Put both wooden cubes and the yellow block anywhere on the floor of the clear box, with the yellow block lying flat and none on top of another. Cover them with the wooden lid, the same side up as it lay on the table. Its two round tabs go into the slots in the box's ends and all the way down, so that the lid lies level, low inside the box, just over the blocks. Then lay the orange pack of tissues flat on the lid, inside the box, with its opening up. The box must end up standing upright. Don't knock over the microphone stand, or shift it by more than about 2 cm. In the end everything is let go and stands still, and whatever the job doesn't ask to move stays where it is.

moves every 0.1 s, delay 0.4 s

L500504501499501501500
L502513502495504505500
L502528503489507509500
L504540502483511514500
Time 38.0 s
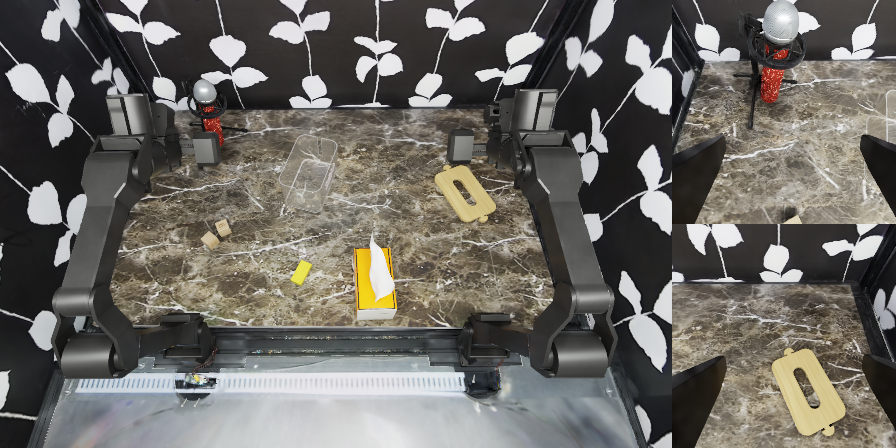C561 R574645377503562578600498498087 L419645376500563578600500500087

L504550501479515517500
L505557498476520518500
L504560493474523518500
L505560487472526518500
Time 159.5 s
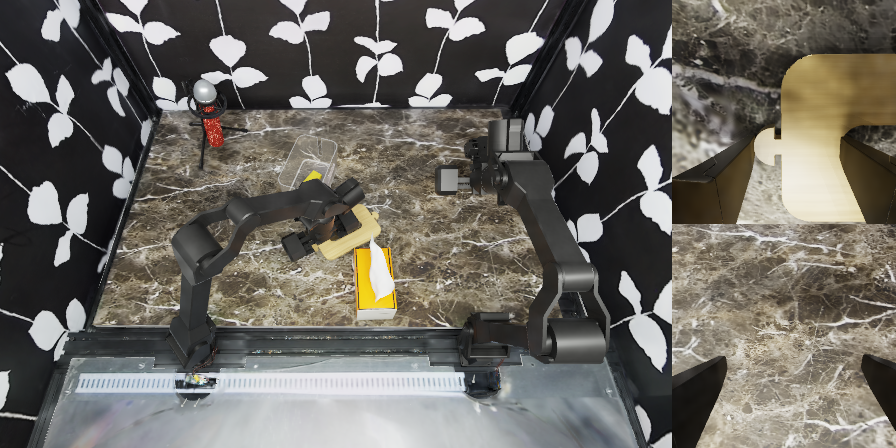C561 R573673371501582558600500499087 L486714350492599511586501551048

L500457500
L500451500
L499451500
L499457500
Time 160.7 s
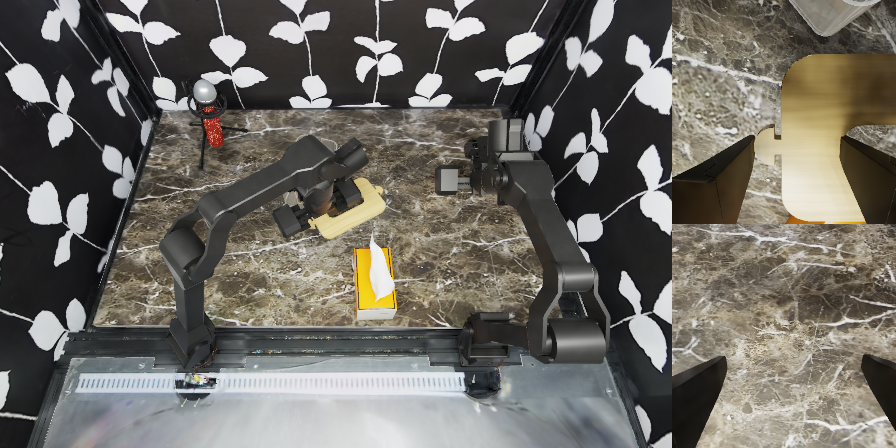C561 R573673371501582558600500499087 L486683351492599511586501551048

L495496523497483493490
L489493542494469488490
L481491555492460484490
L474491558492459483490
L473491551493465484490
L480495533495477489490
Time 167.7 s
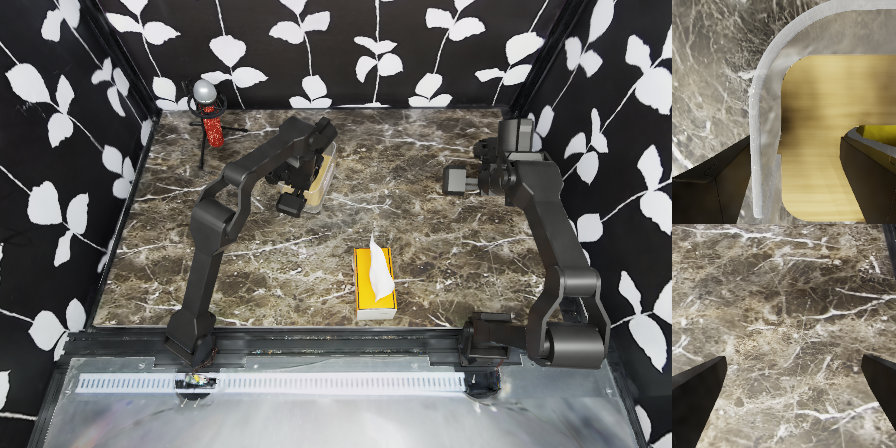C561 R582671365507584554599500487087 L473705380485599503530502596048

R502499497
hold
hold
hold
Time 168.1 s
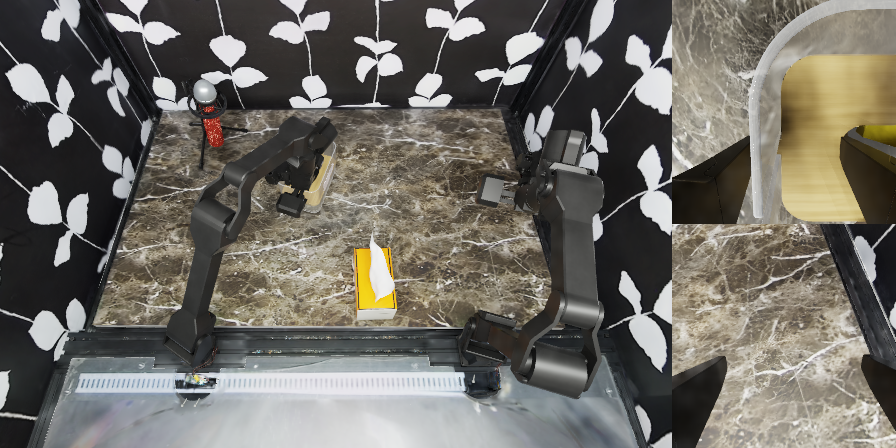C561 R594668353516587548595500469087 L473705380485599503530502596048

hold
L500500500500500500539
L500500500500500500539
L499500500500500500536
L500498500501500499515
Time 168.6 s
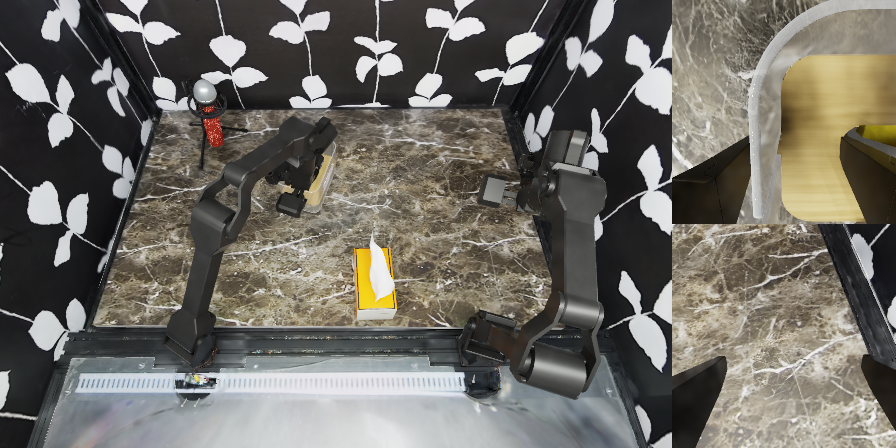C561 R594668353515587548595500470087 L473705380485599503530502596048

L500489500
L500482500
L501469501504500498500
L500462500506500497500
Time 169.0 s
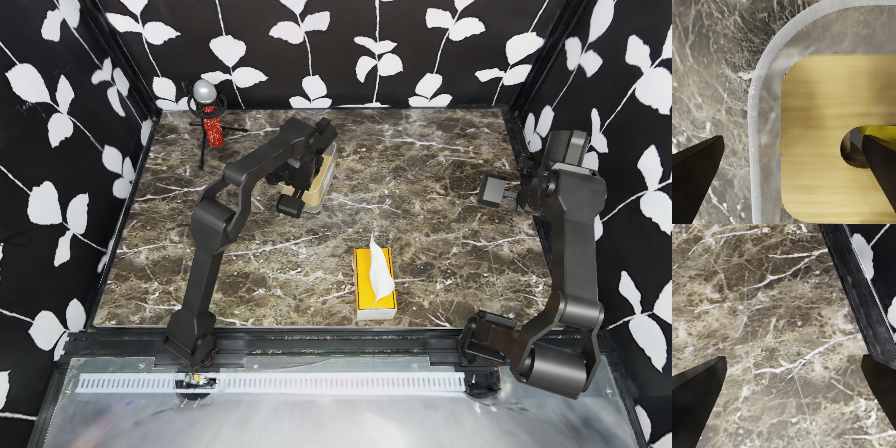C561 R594668353515587548595500470087 L473706379485599502530502596088

L500457501507500496500
L500454501507500497500
L501457497506501497500
L504461494505503498500
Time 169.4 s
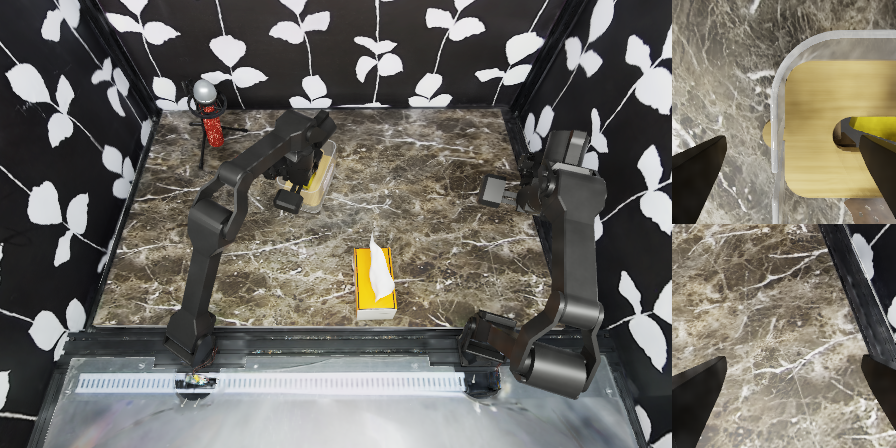C561 R594668353515587548595500470087 L473697379486599505530500596086

L508462489507506497500
L510461485510508496500
L510466486510508496500
L509473487508506497500
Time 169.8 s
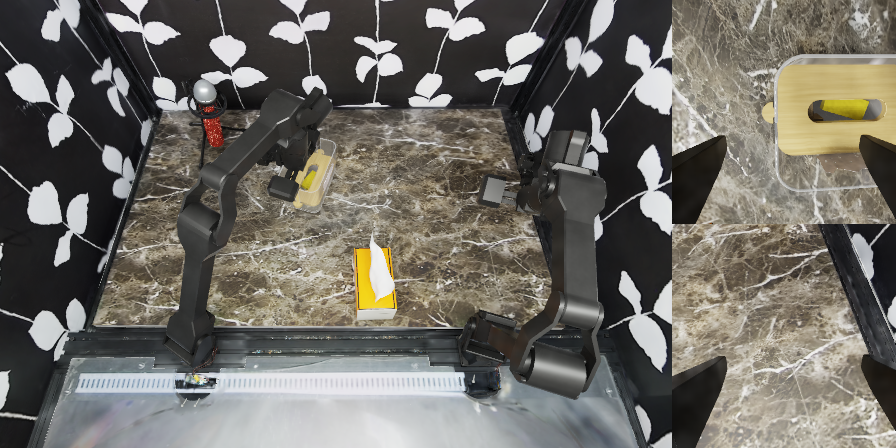C561 R594668353515587548595500470087 L474679379491599514531489595086

L504486493504503498500
L502494498
hold
hold
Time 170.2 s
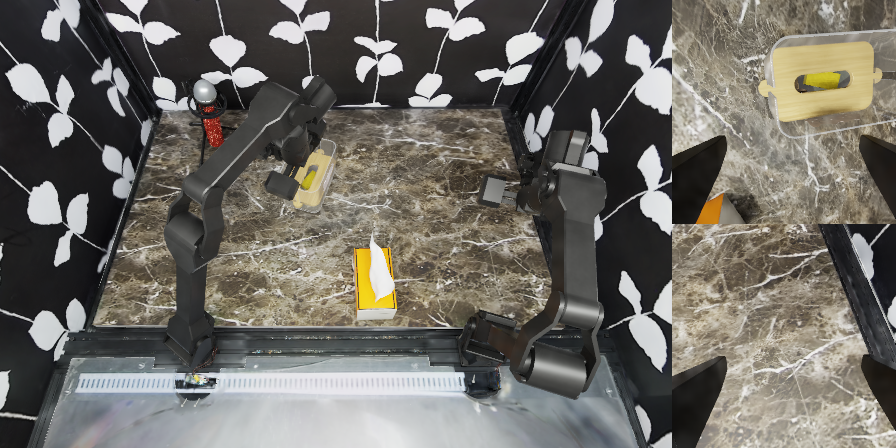C561 R594668353515587548595500470087 L478666373498597526539477589086

hold
hold
L505500496501503501500
L517502487501508502500
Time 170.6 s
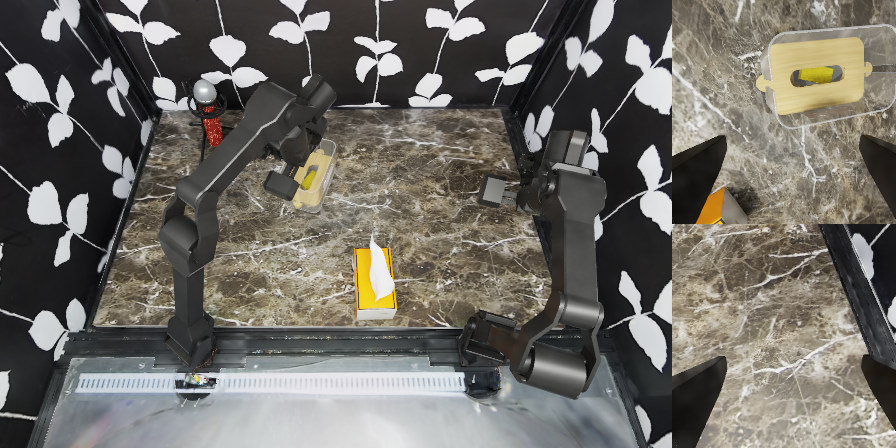C561 R594668353515587548595500470087 L478664373499596527539476589086

L533504473500515504500
L546507458500522505500
L554509445500528507500
L556511433501532509500
L553509424502534508500
L546510419503535508500
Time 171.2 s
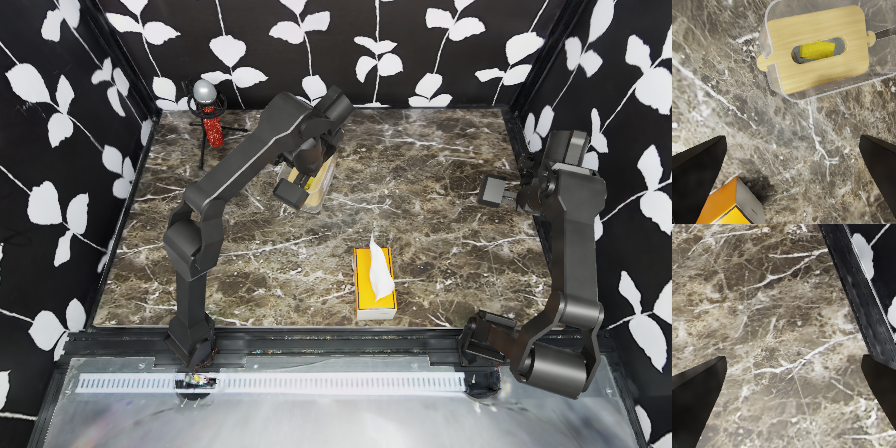C561 R594668353515587548595500470087 L490666363500596528557477579086

L537510418503533508500
L527508423503530507500
L518507434503526506500
L511506449503520505500
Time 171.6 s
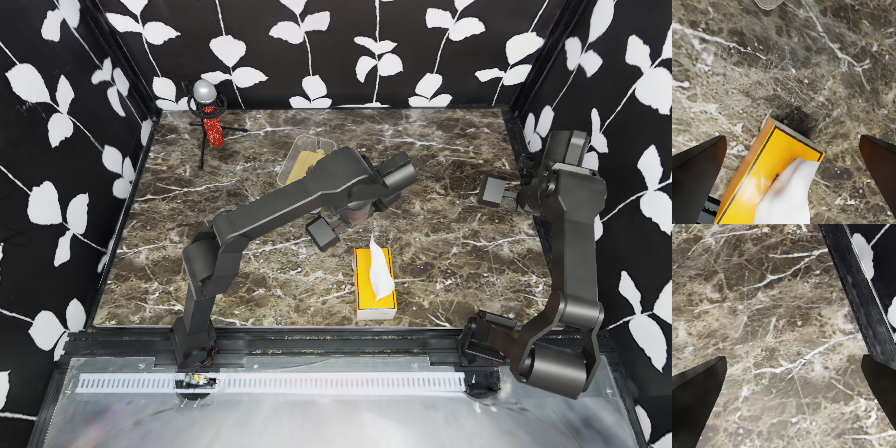C561 R594668353515587548595500470087 L508669337502596529585483549086

L505503470502512503500
L501501489501505501500
hold
hold
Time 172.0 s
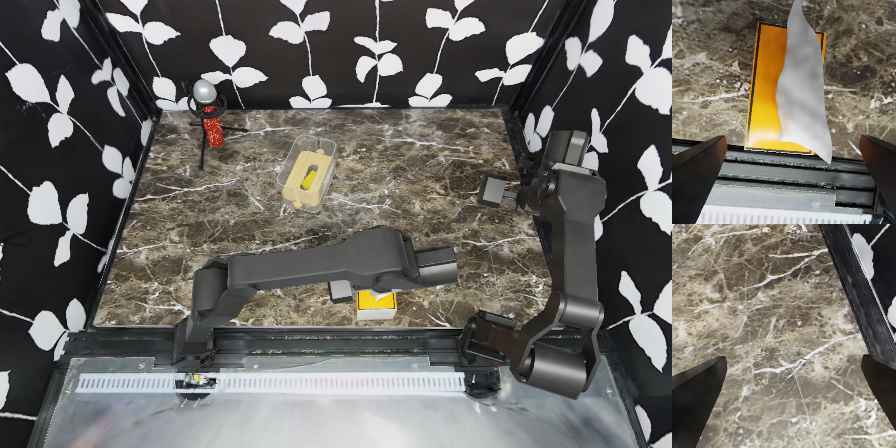C561 R594668353515587548595500470087 L519672306506595532599491507086

hold
hold
hold
L501512504500500502500
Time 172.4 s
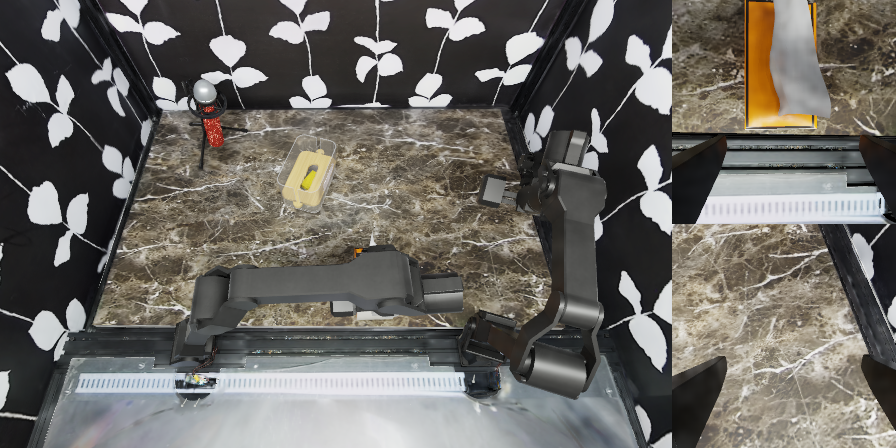C561 R594668353515587548595500470087 L519673303506594532600492503086

L502537512499500505500
L500559519499500508500
L497553517499500507500
L498525508
L500505501
hold
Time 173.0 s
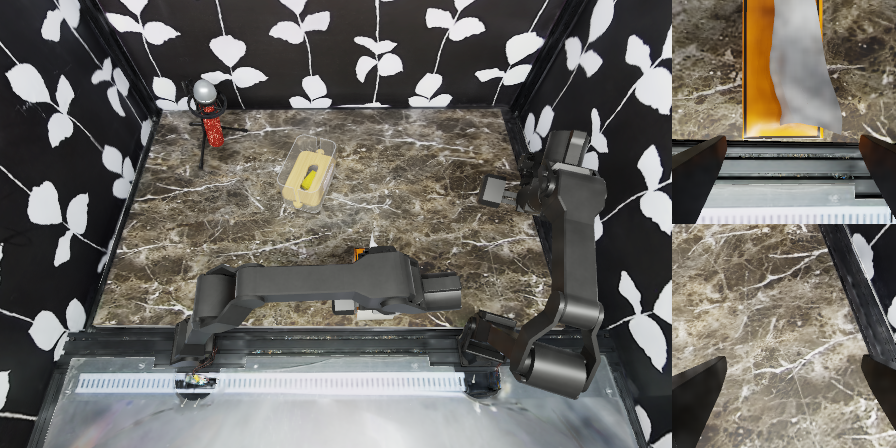C561 R594668353515587548595500470087 L519685307501595532600498504086

hold
hold
hold
L500502501
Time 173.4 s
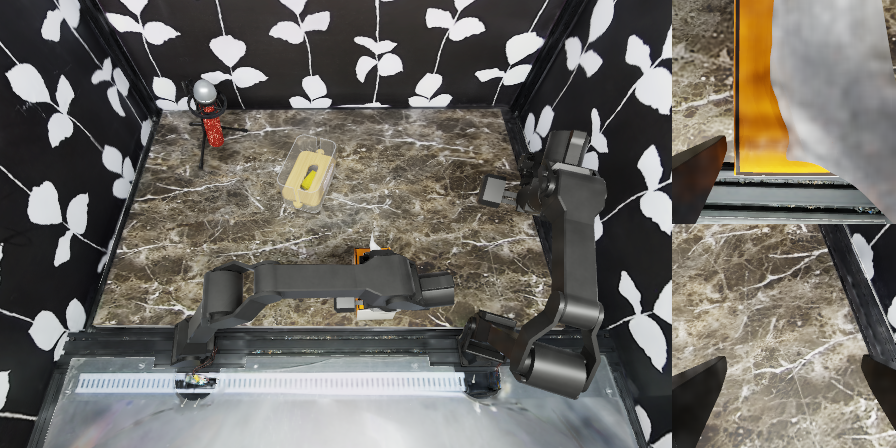C561 R594668353515587548595500470087 L518692309498595531600501503086

L500503501
L500504502
L500505501
L499505501
L499505502
L499506501
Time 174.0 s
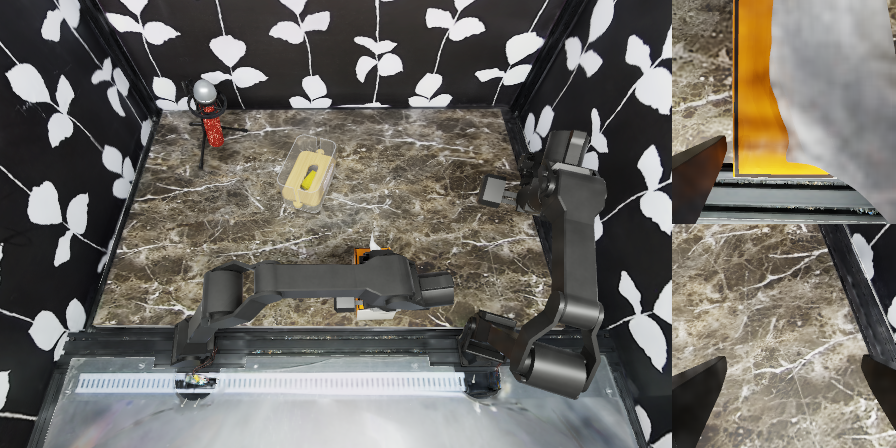C561 R594668353515587548595500470087 L518692310498595531600501503086

L500505501
L500505501
L500506502
L499506502
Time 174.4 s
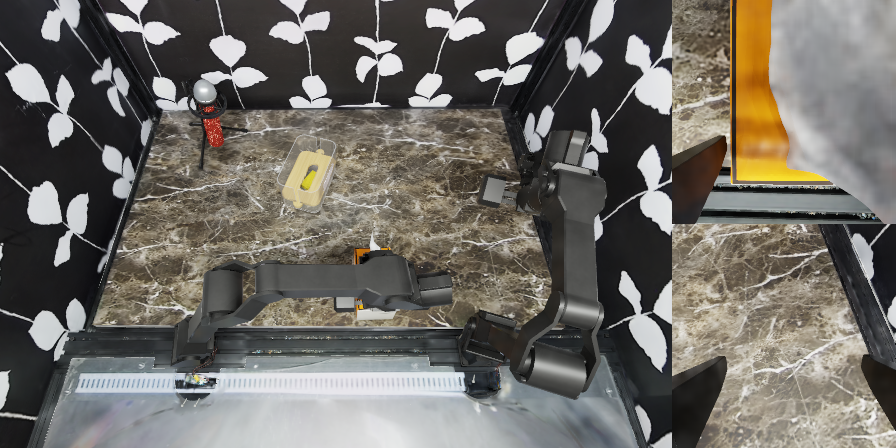C561 R594668353515587548595500470087 L518694310498595531600501504086

L499505502
L500505501
L500505501
L500505501
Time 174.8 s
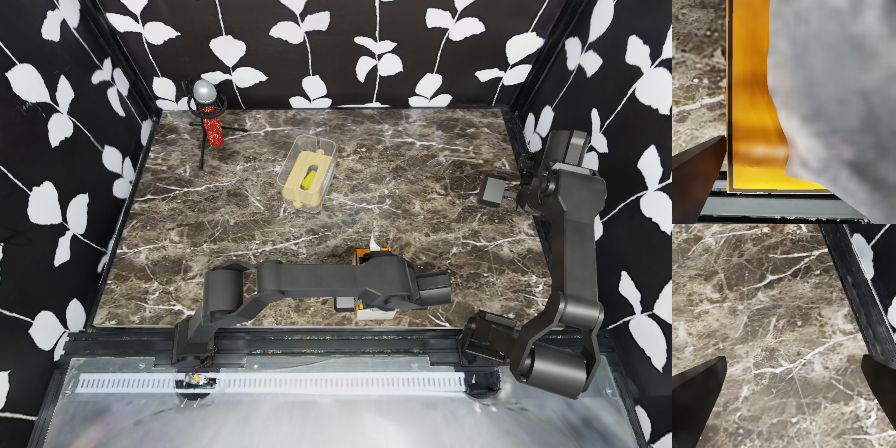C561 R594668353515587548595500470087 L518696311498595531600501503086

L499505502
L499506502
L500506501
L500506501
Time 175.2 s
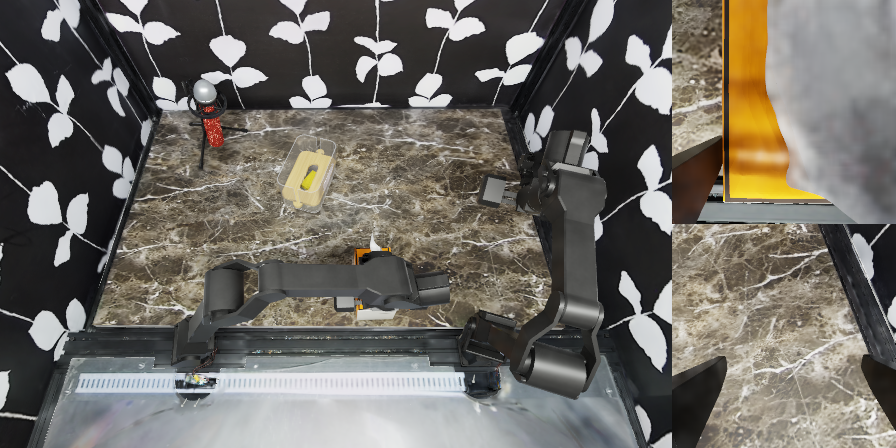C561 R594668353515587548595500470087 L518697311498595531600501503086

L499505501
L499504501
hold
hold
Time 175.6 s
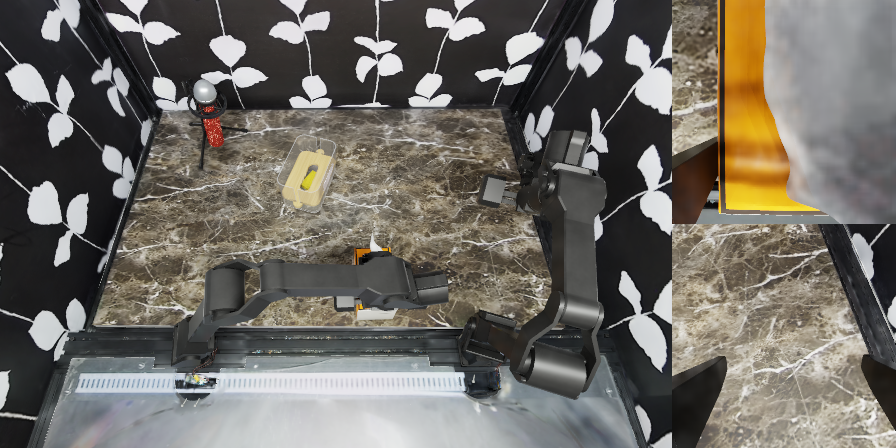C561 R594668353515587548595500470087 L518699312498595531600501503086

hold
hold
L500500500500500500460
L500500500500500500460
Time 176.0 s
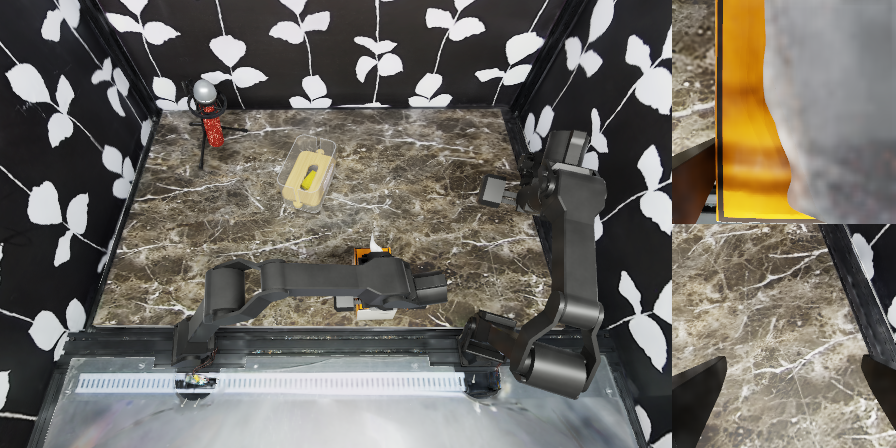C561 R594668353515587548595500470087 L518700312498595531600501503086

L500500500500500500460
L500500500500500500460
L500500500500500500460
L500500500500500500460
L500490500
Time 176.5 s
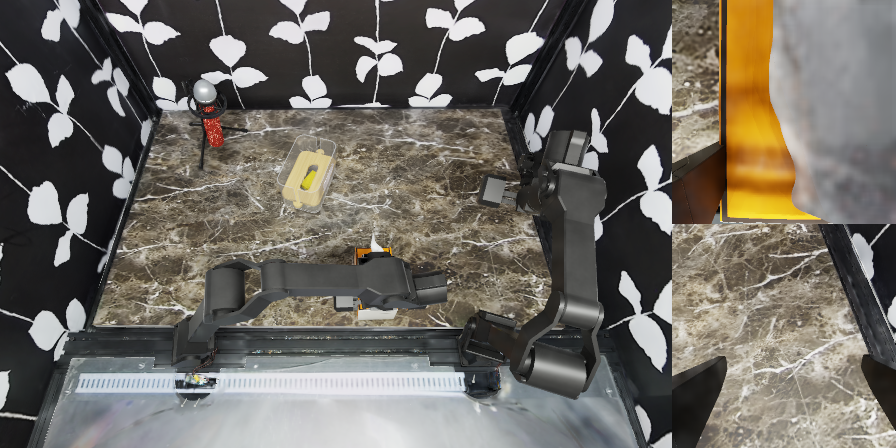C561 R594668353515587548595500470087 L518700312498595531600501503071

L500481500
L500471502
L497467504
L494462512501501497490
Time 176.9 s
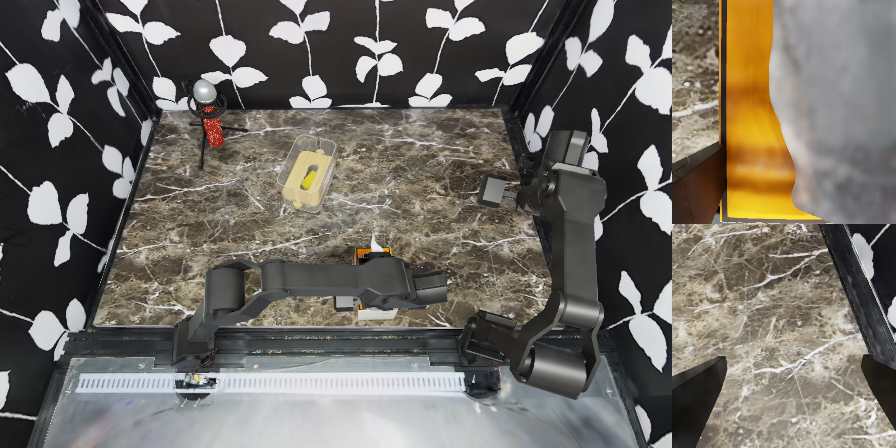C561 R594668353515587548595500470087 L519700312499595531600500503071

L490461518501502496490
L487461524502503496490
L485463526502503496490
L484466528502503496490
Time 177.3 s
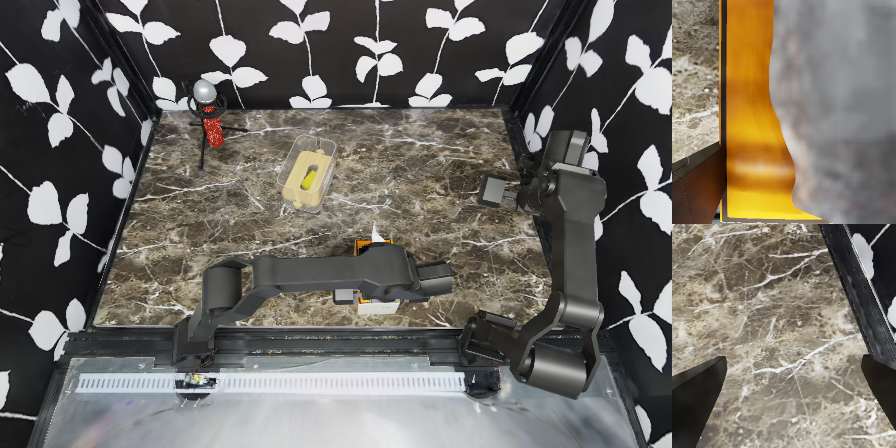C561 R594668353515587548595500470087 L517687314499595531600500503071

L484467529502504496490
L483469530502504496490
L483471530502504495490
L485476526502503496490
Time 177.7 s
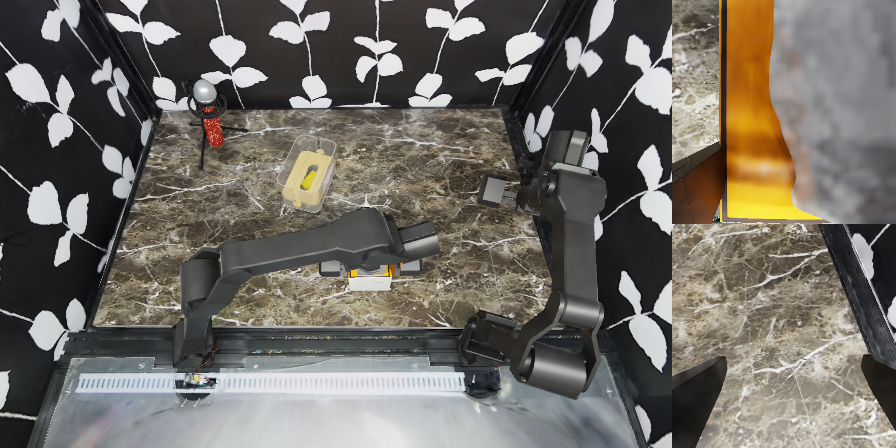C561 R594668353515587548595500470087 L512673324505594533600495499071

L488480521501503496490
L494488511
L498495503
hold
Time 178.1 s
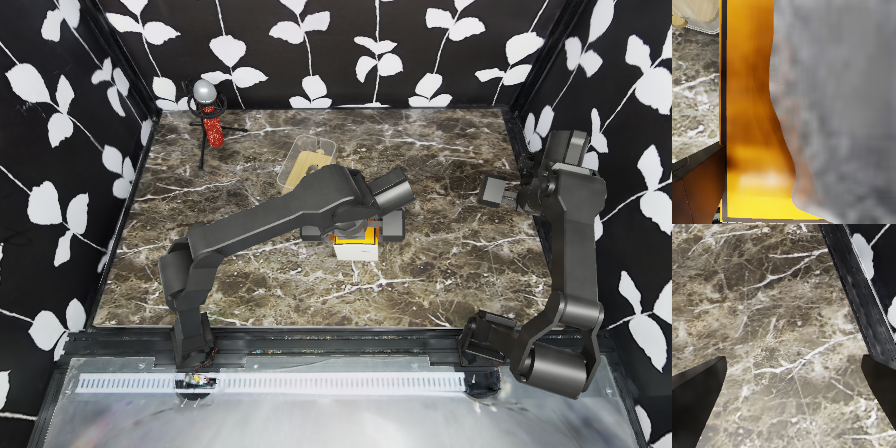C561 R594668353515587548595500470087 L505662337512593534599489493071

hold
hold
hold
L499500504
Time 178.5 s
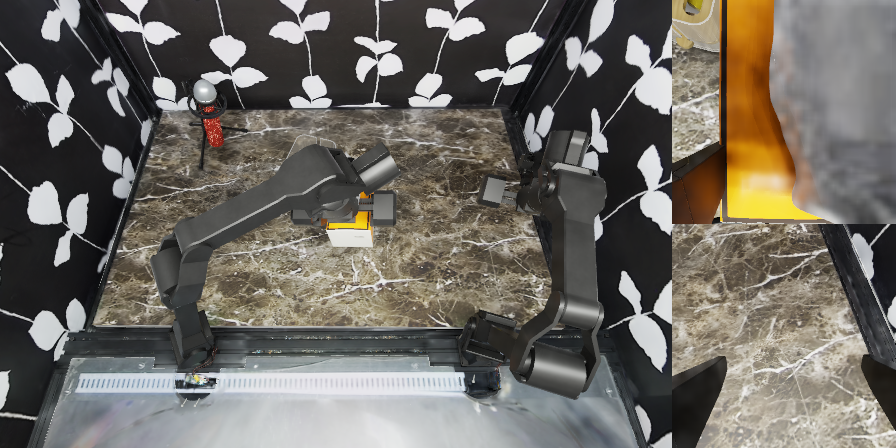C561 R594668353515587548595500470087 L503659339515593534599487491071

L497502514500501502490
L493505527500503503490
L489508539500505504490
L483511548500506505490
L477513554500506505490
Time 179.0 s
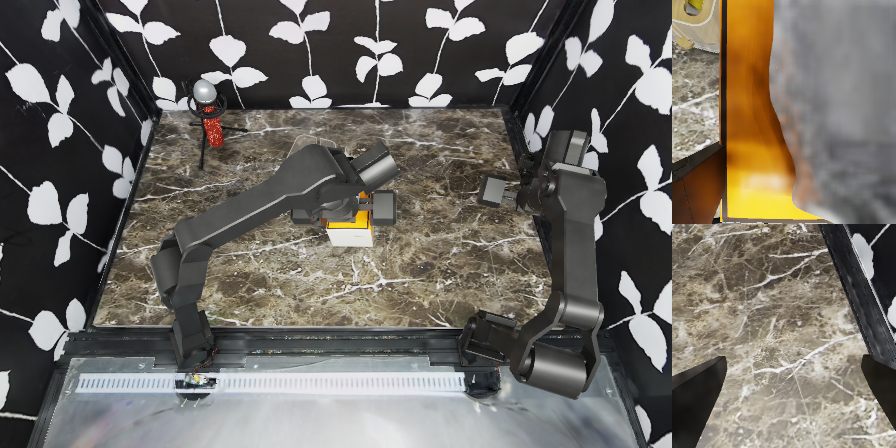C561 R594668353515587548595500470087 L503659341515593534599488492071

L471514557499507505490
L468513557499508505490
L464513554500508504490
L463513548500507503490
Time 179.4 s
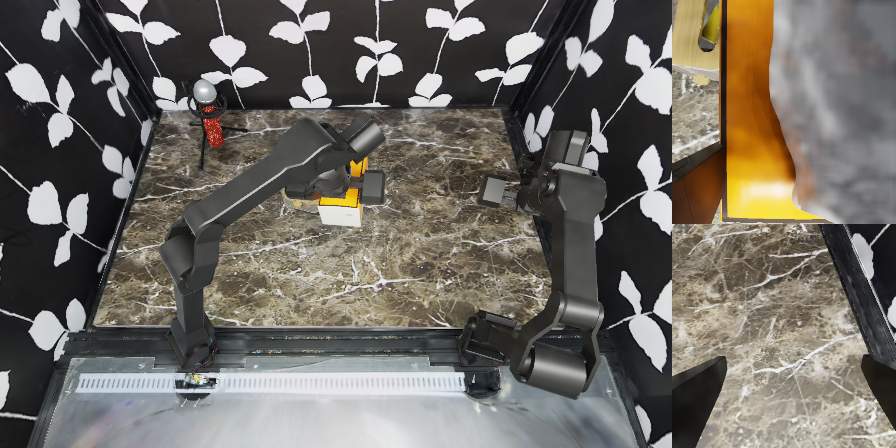C561 R594668353515587548595500470087 L496663359511594532599494484071

L466512540500506502490
L473508529500504502490
L484505517500503501490
L494502507
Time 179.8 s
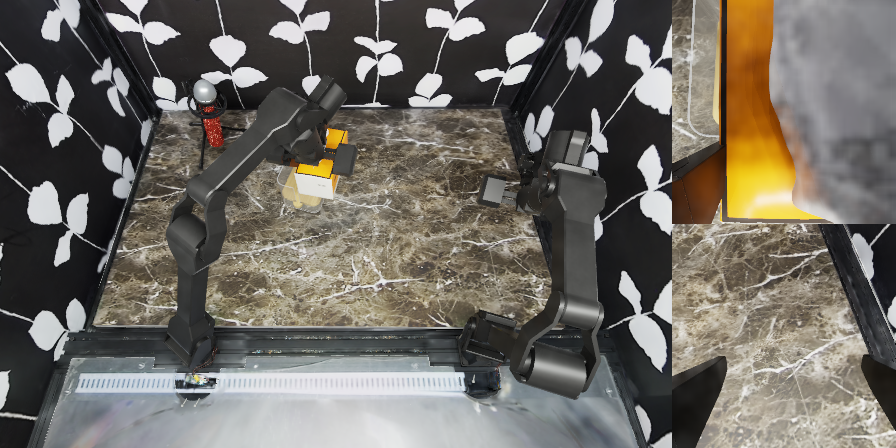C561 R594668353515587548595500470087 L484668379509595530597499476071

hold
hold
hold
hold
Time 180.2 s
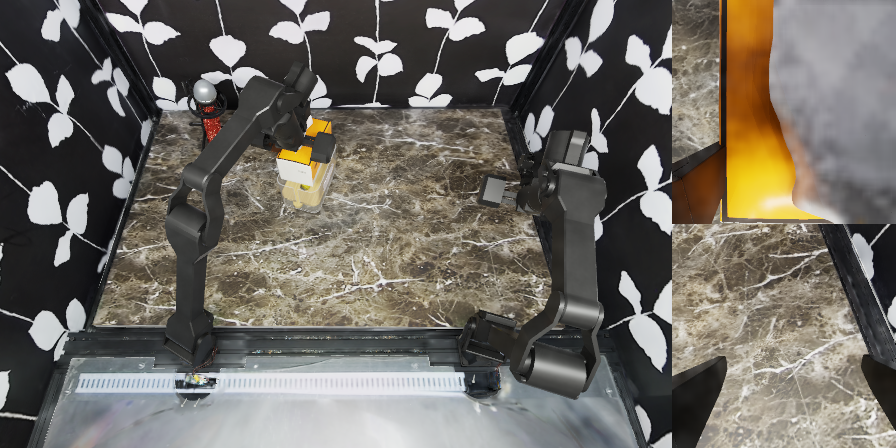C561 R594668353515587548595500470087 L474671390509595530596500471071

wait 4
L500504499
L500507500
L499510500
L500510501
L500509500
L500510500
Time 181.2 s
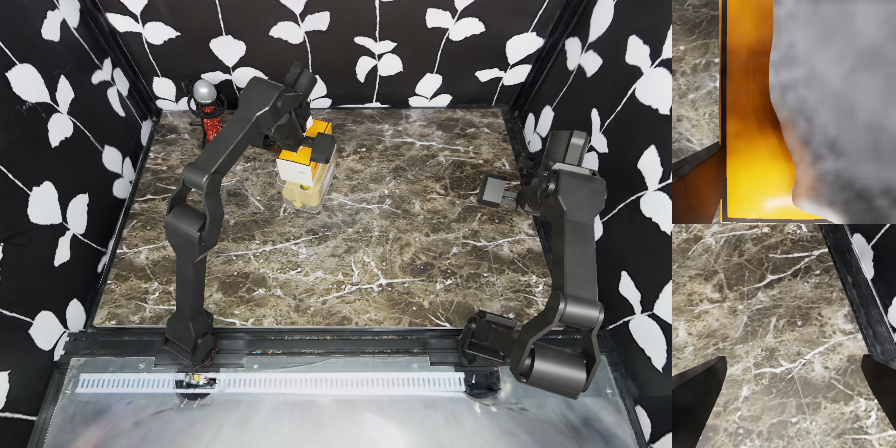C561 R594668353515587548595500470087 L474673390509595529595500470071

L501507500
L500507500
L501507500
L500510500
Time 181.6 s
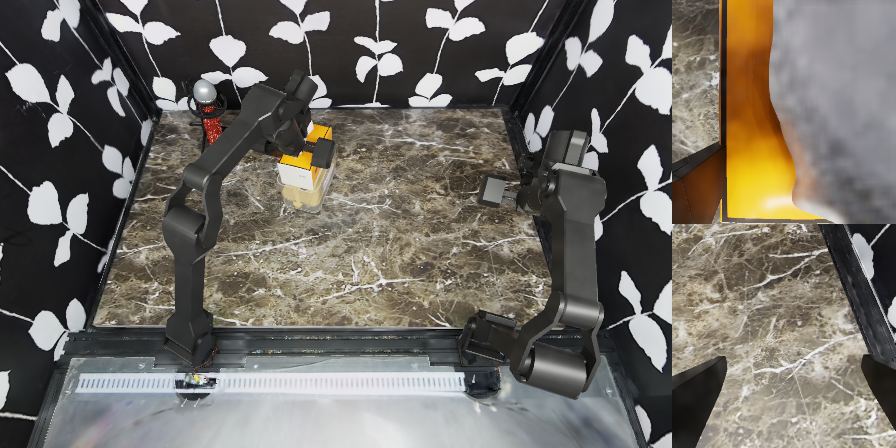C561 R594668353515587548595500470087 L474677390509595529595500470071

L500510500
L500509500
L500508500
L500506500
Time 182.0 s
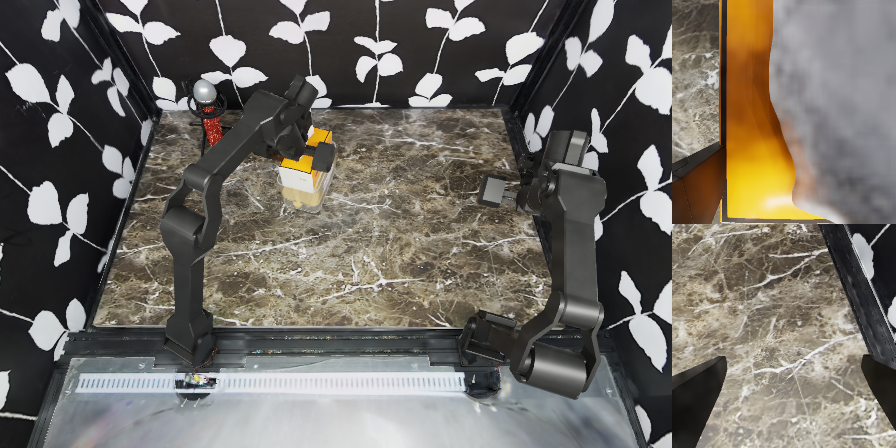C561 R594668353515587548595500470087 L474680390509595529595500470071

L500506500
L500505500
L500506500
L500505500
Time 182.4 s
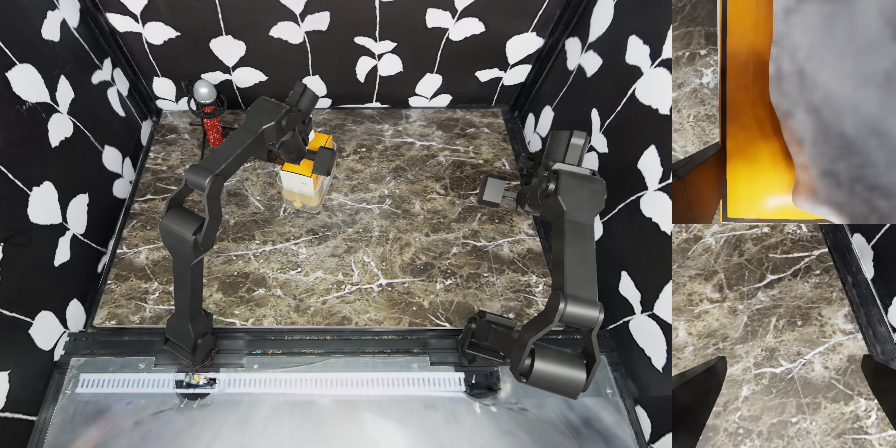C561 R594668353515587548595500470087 L474683390509595529595500470071

L500504500
L500503500
L500504499
L500505499
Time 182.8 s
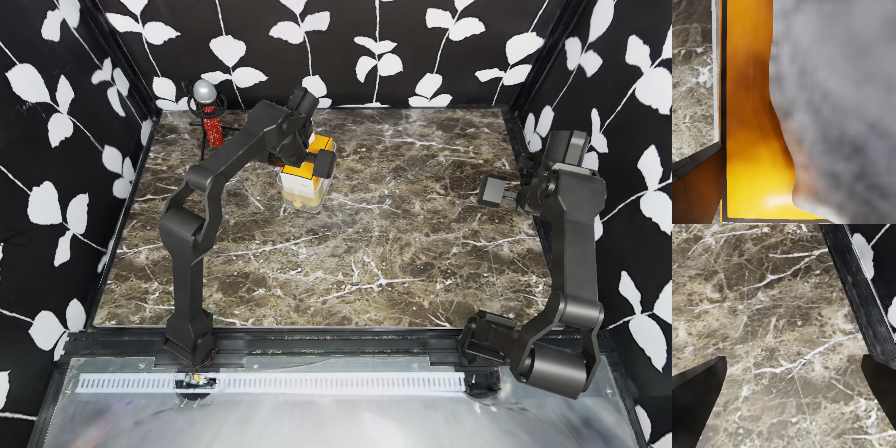C561 R594668353515587548595500470087 L474686390509595529595500470071

L500504500
L500504501
L499505500
L499504500
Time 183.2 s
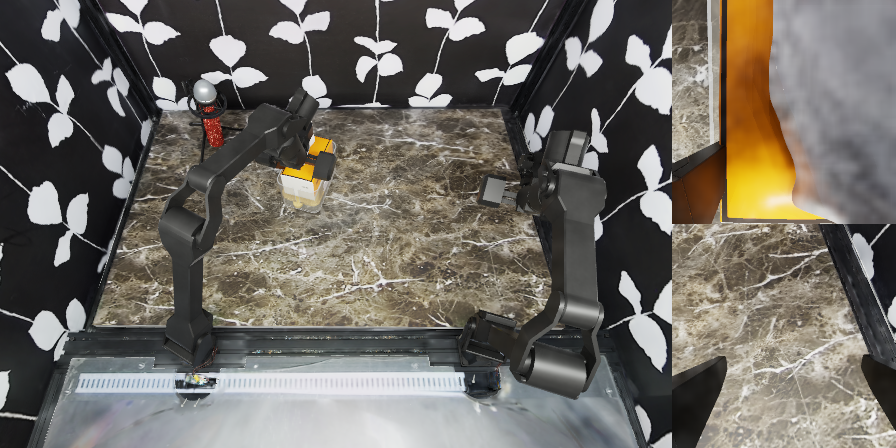C561 R594668353515587548595500470087 L474688390509595529595500470071

L500504500
hold
hold
hold
